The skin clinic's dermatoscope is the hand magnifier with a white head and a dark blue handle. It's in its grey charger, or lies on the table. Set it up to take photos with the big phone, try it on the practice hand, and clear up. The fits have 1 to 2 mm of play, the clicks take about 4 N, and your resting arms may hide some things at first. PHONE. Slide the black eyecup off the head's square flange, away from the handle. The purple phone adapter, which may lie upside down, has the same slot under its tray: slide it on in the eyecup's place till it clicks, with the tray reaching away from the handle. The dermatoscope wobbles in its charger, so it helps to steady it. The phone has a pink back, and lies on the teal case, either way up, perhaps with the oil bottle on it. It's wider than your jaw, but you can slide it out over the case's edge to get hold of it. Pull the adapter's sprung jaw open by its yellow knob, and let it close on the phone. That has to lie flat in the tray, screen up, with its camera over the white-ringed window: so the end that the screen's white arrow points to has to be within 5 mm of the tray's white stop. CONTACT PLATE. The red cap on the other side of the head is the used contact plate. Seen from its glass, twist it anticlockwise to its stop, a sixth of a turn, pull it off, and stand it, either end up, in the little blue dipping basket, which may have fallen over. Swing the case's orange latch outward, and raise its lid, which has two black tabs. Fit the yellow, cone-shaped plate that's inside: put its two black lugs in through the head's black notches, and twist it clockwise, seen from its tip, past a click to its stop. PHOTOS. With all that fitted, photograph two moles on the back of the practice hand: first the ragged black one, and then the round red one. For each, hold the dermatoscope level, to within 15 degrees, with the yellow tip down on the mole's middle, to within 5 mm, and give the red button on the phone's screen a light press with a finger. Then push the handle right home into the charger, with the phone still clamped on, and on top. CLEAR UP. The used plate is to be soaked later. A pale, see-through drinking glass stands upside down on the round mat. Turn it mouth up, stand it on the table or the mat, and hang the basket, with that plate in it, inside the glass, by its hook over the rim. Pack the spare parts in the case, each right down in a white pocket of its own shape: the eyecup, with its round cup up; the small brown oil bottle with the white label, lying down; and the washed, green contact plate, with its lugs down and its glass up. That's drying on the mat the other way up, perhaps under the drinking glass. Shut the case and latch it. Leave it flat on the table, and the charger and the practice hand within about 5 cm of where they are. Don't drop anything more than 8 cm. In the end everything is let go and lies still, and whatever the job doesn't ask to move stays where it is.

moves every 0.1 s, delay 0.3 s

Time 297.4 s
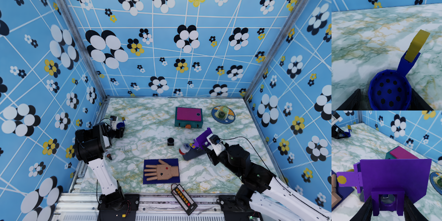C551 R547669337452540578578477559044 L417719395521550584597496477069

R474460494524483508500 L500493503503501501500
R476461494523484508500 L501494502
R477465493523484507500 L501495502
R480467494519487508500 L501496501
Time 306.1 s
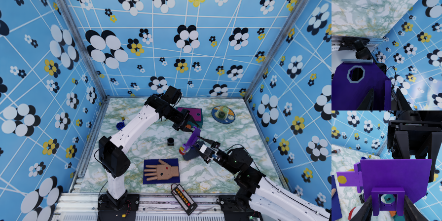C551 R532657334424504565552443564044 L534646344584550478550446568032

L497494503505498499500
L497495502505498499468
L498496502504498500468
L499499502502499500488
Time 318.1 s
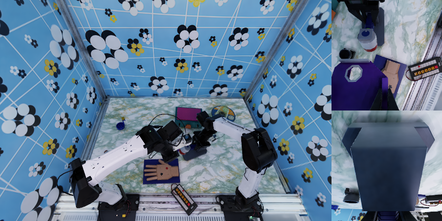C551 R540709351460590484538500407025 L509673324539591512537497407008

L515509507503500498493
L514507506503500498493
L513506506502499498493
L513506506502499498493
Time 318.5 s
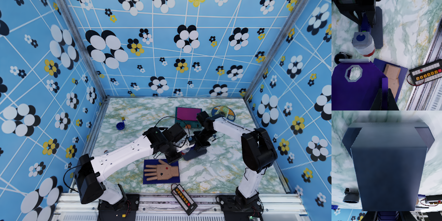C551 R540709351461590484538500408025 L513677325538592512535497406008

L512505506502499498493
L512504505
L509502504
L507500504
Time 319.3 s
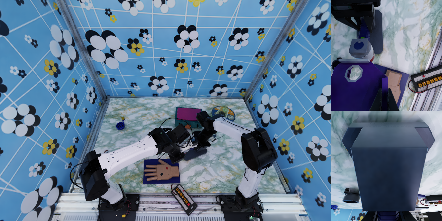C551 R540709351461590484538500408025 L517681327538592512535498406008

L505499502
L503500501
hold
hold
hold
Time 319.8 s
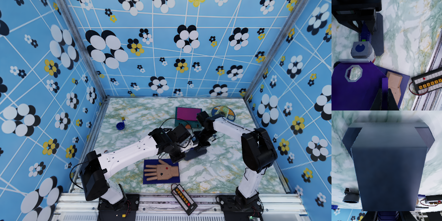C551 R540709351461590484538500408025 L518680327539591514535499406008

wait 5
L501503501
L504505501500500499493
L506506502
L508505503
L510503504
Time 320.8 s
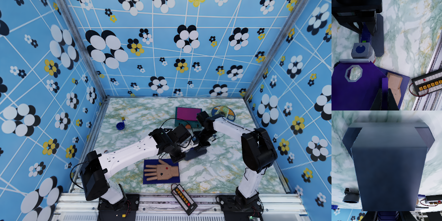C551 R540709351461590484538500408025 L518680328540591514535499407008

L511502504
L508499503
L507497503
L507496503
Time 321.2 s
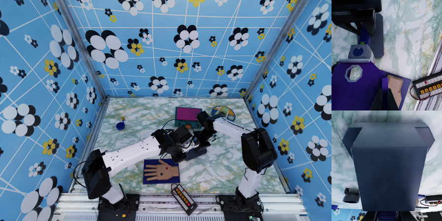C551 R540709351461590484538500408025 L520683328539591514536499407008

L507499503
L507500503
L506500503
L506500503
L508501504
L510502504
L511503505
L513503506
L512503507
L512503506
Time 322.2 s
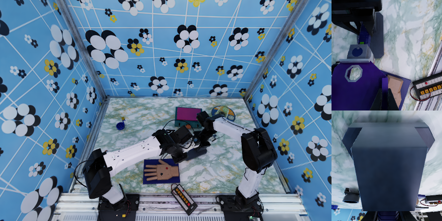C551 R540709351461590484538500408025 L520684328538591514536499407008

L512503506
L512502506502501498493
L512503507
L512502507502501498493
L512502507501501497493
L512502507501501497493
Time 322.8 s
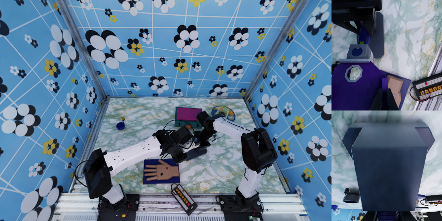C551 R540709351461590484538500408025 L520684328538591514537499407008

L512502506501501497493
L512503507501501497493
L512502507501501497493
L512502507501501497493
L512502507501501497493
L510502505
L508502504501500498493
L506501504
L504501502500500499493
L502500501
L500500500500500500493
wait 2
L497495499500501499493
L493490498501501497493
L487487496501501497493
L483485494501501497493
L481483493
L483486494
L485491494
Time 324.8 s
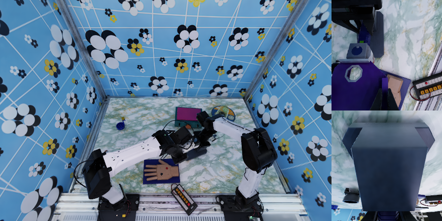C551 R540709351461590484538500408025 L519683328538591515537499407008

L488495494
L492498496
L496499497
L497499498
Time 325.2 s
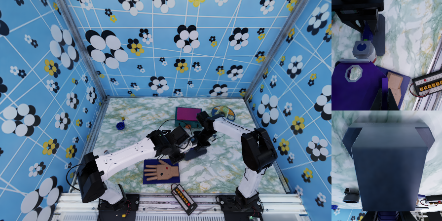C551 R540709351461590484538500408025 L517680327540590516537500407008

L500500499
L502501500
L504502500
L503500501
L502496501
L502494501
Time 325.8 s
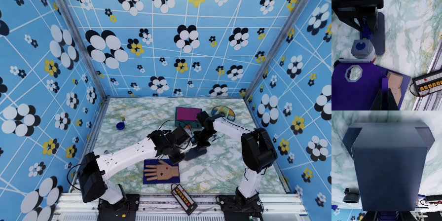C551 R540709351461590484538500408025 L517682327539591516537500407008

L502494500
L502494500
L501494501
L501494500
L502494500
L501494500
L501494501
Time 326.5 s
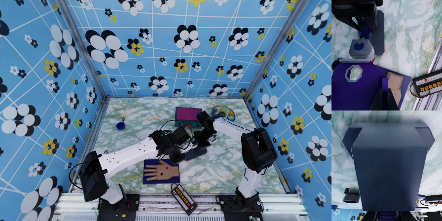C551 R540709351461590484538500408025 L517683327539591515537499407008

L500496501
L499497501
L499498500
L499499500
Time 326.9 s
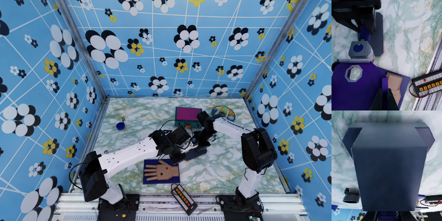C551 R540709351461590484538500408025 L518682327540591514536499407008

hold
hold
hold
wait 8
L502500502
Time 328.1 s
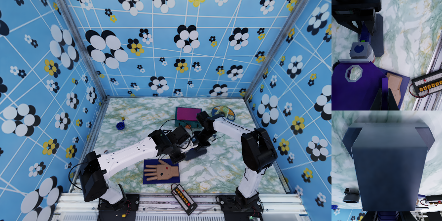C551 R540709351461590484538500408025 L518681327540590515536499407008

L504500504
L507501505
L509505505
L509510505
L510514505498500503492
L508512504
L507509503
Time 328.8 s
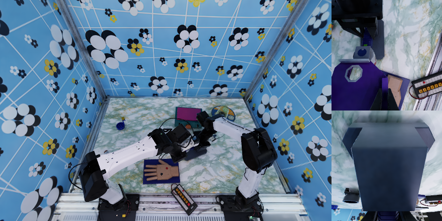C551 R540709351461590484538500408025 L520679328542589516536500407008

L505509502
L504510501
L504512501
L503513501
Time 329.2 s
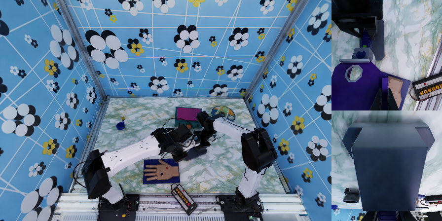C551 R540709351461590484538500408025 L521680329541590515536499407008

L503513501
L503513501
L504514501
L506515502
L506516502
L507515502
L506515502
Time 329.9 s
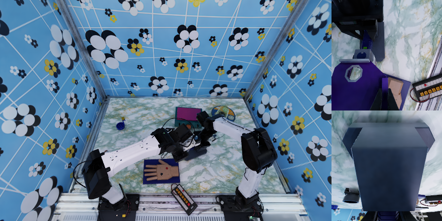C551 R540709351461590484538500408025 L521680329542590515536499407008

L506514502
L506515502
L506515502
L506515503
L505514503
L505514503
L505514503
L505514503
L505514503
L506514502
L506514502
L505514503
L504512502
L504509502
L503507501500500501493
L502505501
L498502499
L496499497
L496499497
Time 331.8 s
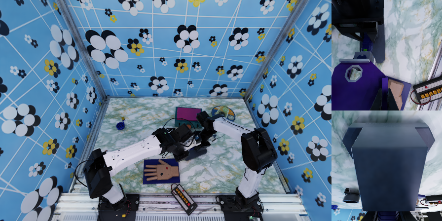C551 R540709351461590484538500408025 L523681330542589516536499407008

L496499497
L490498495
L484497493499500503493
L478494491498500503493
L474492489
L475492489
L478496490
